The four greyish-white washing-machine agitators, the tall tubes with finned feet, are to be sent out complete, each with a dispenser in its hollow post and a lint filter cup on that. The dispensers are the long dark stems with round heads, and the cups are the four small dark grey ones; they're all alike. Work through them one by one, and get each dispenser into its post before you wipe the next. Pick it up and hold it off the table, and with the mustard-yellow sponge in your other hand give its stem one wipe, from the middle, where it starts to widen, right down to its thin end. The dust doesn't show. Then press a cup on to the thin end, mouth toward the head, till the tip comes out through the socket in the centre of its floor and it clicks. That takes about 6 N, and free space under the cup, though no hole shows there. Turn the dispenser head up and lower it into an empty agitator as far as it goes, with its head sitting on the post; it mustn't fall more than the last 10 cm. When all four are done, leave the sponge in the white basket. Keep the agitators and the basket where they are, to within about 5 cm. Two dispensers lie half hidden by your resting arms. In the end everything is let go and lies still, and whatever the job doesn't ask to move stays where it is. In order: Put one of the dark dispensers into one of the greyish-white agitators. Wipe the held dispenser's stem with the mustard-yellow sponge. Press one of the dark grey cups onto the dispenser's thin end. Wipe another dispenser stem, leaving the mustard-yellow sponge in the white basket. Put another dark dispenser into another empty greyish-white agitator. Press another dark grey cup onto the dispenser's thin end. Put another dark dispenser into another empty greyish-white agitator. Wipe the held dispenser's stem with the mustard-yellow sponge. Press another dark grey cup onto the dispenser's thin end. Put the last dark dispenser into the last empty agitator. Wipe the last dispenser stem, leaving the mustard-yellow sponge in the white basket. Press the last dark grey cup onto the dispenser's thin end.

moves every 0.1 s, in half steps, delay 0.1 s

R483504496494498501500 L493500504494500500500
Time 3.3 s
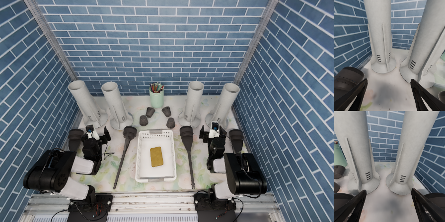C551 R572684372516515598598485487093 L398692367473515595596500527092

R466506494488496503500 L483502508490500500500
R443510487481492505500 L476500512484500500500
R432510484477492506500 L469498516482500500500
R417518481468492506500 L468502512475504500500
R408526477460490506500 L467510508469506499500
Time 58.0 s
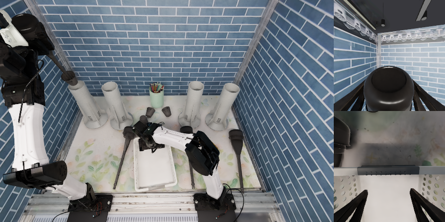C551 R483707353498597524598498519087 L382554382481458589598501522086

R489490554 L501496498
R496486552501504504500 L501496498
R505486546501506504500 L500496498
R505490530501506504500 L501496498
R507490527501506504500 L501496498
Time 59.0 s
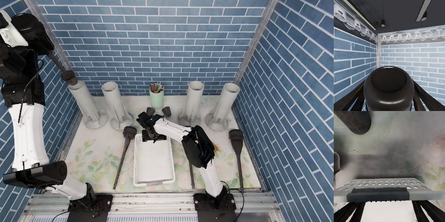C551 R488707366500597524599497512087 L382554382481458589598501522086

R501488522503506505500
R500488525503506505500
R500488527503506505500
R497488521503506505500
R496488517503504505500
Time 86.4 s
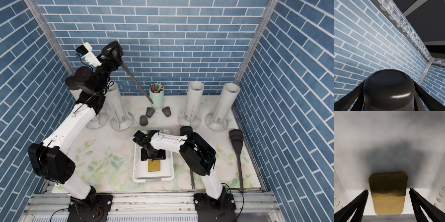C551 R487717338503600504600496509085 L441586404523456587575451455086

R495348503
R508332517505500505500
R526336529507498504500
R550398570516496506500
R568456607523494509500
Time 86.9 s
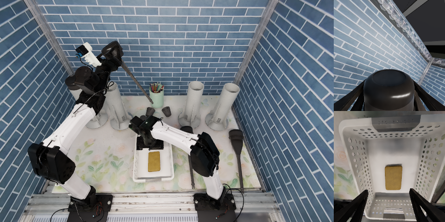C551 R485689345495599509600504508085 L441586404523456587575451455086

R576498632532488511500
R562510651539482515500
R542500661546472520500
R525482669549464523500
R514478672554458518500
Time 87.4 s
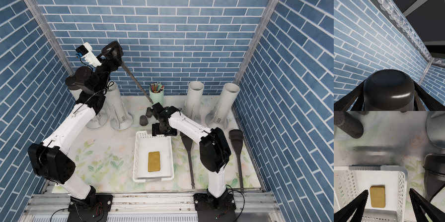C551 R503693370490597522599507513085 L441586404523456587575451455086

R505484672556454511500
R502506664557458498500
R505524662557464488500
R502530650554472485500
R505532643552480485500
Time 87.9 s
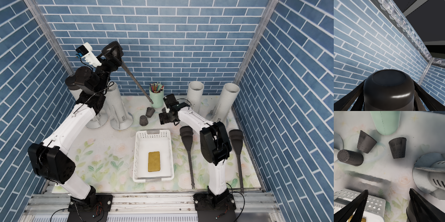C551 R507696398483588545594500535085 L441586404524456587575451455086

R499532622544486487500
R493530607535492491500
R489508579528494497500
R488486559523498501500
R492472541519498503500
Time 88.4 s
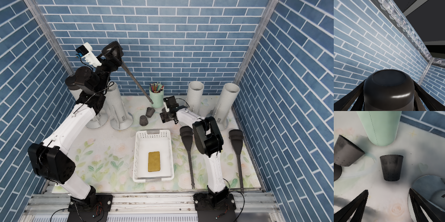C551 R508706410486583554591489540085 L441586404524456587575451455086

R492472535517500504500
R493476531515500502500
R495478528513502503500
R496482524511502501500
R498490517507502502500
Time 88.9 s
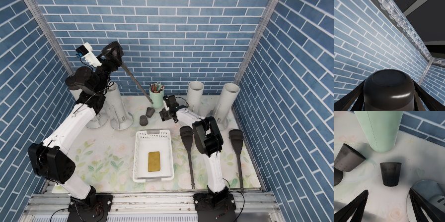C551 R507702414485579559591488540085 L441586404524456587575451455086

R500502508
R500508502
R500510498
R500504498
hold
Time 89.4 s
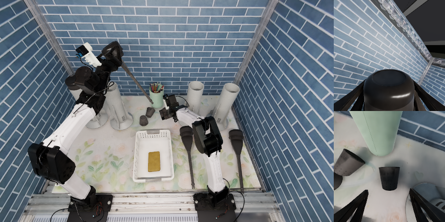C551 R507702415485578560591488539085 L441586404524456587575451455086

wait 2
R498510509
R498522517
R496534526502500500500
R497542528
R497530521
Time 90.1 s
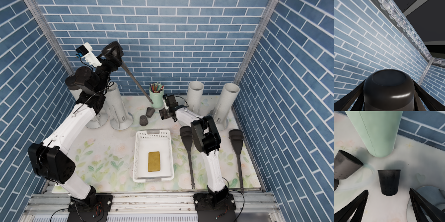C551 R506707418485578560591488539085 L441586404524456587575451455086

R497520521
R497512521
R496510524
R496512517
R497514513
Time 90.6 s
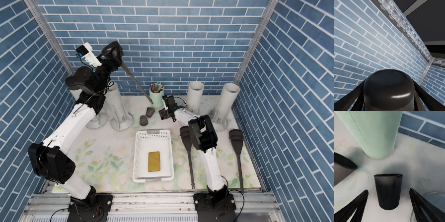C551 R506711422485578561592488538085 L441586404524456587575451455086

R497514511
R497514513
R498516515
R499514511
R500510506
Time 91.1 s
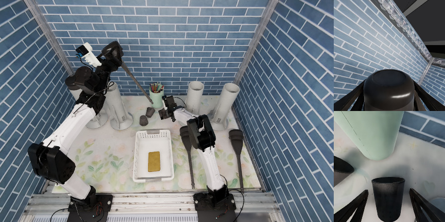C551 R505713424485578561592487538085 L441586404524456587575451455086

R500506502
R499502502
hold
hold
hold
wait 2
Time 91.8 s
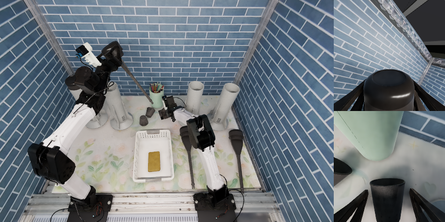C551 R505714424485578561591487538085 L441586404524456587575451455086

hold
hold
hold
R498500500500502502460
R500500500500502502460
R500500500500502500460
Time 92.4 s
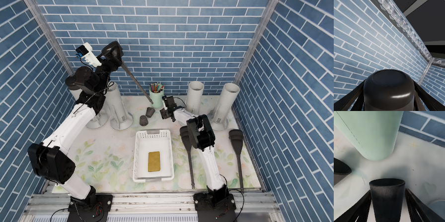C551 R505714425485577561591487538056 L441586404524456587575451455086

R500500500498500500460
R500500498498500500460
R500500498498500500460
R496468491
R492436483
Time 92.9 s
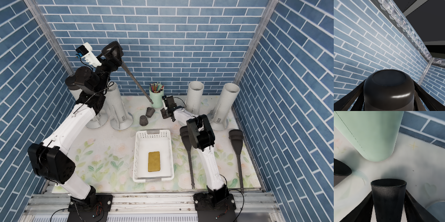C551 R505714425485578561591487538056 L441586404524456587575451455086

R481400474511498510490
R473368465521494519490
R467362459537490532490
R458364463547486542490
R456376465553484549490
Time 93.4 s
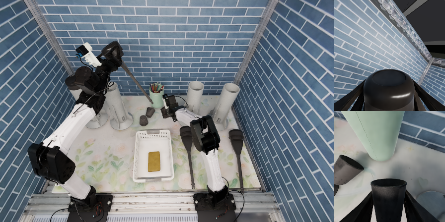C551 R504701418477571566591492540056 L441586404524456587575451455086

R457382467554482551490
R458366463557480554490
R457342459561478557490
R458328448565474556490
R462326439567470554490
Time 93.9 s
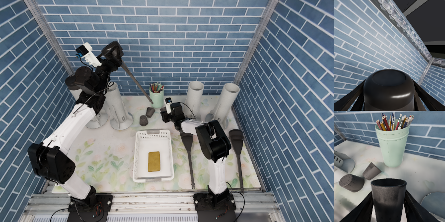C551 R501691408455545577588506548056 L441586404524456587575451455086

R468352428569466538490
R474380418570462526490
R480414418572464507490
R483434422572466492490
R478428435570472485490
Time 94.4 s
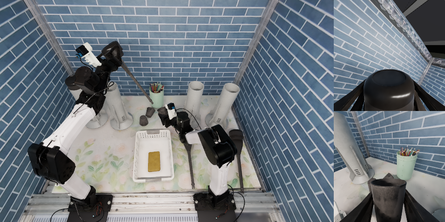C551 R497680394436515575576498565056 L441586404524456587575451455086

R472424445567476481490
R465414465550484486490
R459406475535488491490
R457402486522492497490
R461396493516496500490
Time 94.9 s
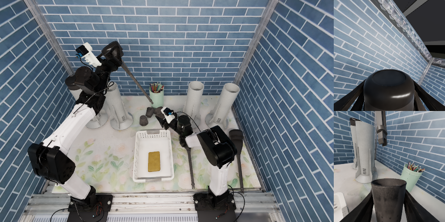C551 R491670389429503570567475570056 L441586404524456587575451455086

R466408496511498501490
R470426497
R475436498
R477436498
R481436497
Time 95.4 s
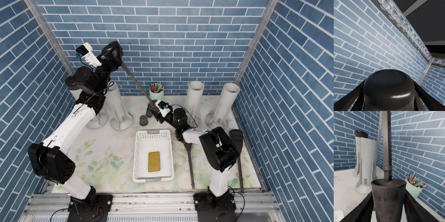C551 R484659391427501568566474571056 L441586404524456587575451455086

R483434496
R486440493
R488444493
R491446490
R493446489506502500490
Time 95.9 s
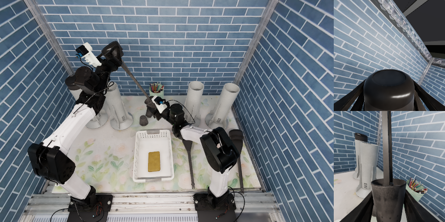C551 R481654392427502568566474571056 L441586404524456587575451455086

R495448489506502500490
R495448489507502502490
R497448488509502502490
R497450486509502502490
R499452486509502502490
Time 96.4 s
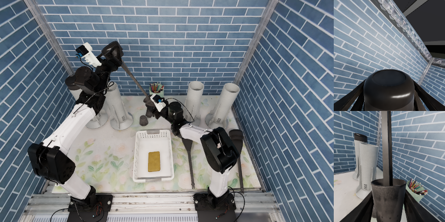C551 R480653393427503569566474571056 L441586404524456587575451455086

R501452485509502504490
R501452485509502504490
R502452485509502504490
R502452485509502504490
R501458487509500504490
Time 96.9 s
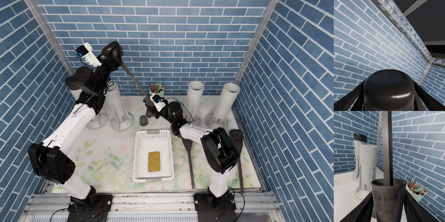C551 R479650392428502569566473570056 L441586404524456587575451455086

R500472494505500503490
R500492500
hold
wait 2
R496498501
R494492501
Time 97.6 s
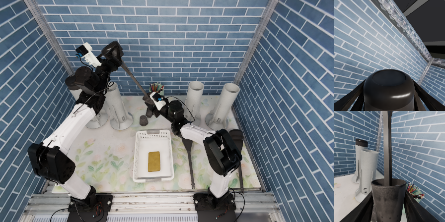C551 R480646391428500569566472569056 L441586404523456587574450455086

R491480498502500501490 L507512504495502503490
R492466494507498504490 L513524509491504504490
R491442488515496511490 L522544515485506508490
R487416483522494515490 L532566523478508510490
R486396479527494518490 L540584529472512511490
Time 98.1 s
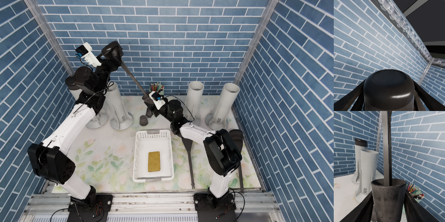C551 R479646391428500570567472569055 L441586404523456587575451455086

R484376475534492520490 L548602536466514514490
R485370473536492522490 L554614542463516515490
R486362470539490523490 L559624547459518516490
R489370472537492524490 L559622545461518516490
R490372469537490524490 L559622545461518516490
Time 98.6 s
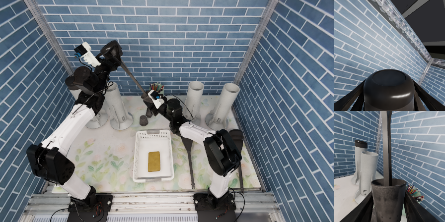C551 R478644392428500570567472569055 L441585403523455587575451455086

R494392475532492521490 L549604539466514513490
R495414479525494517490 L540586536472512511490
R498438484520494514490 L530566528479510507490
R500462490513496509490 L520546522485506506490
R502480493508498506490 L513534517488504503490
R503496497503498503490 L505520513494502501490
R506502499502498501490 L503514512
R506510499500498502490 L500508510498500500490
R506508500 L502508510
R504508499 L504508509
R504508499 L504508509
R504508499 L502508510
R506508499 L502508510
R506508499 L502508510
R501508498 L504508507
R500508498 L504506507
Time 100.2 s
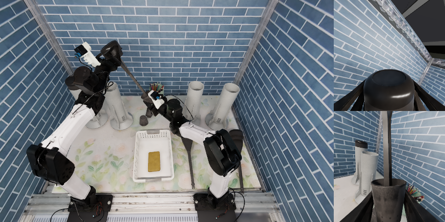C551 R478644391428499570567471569055 L441585403523456587575451455086

R500506500 L501504506
R500504500 L501504506
hold
hold
hold
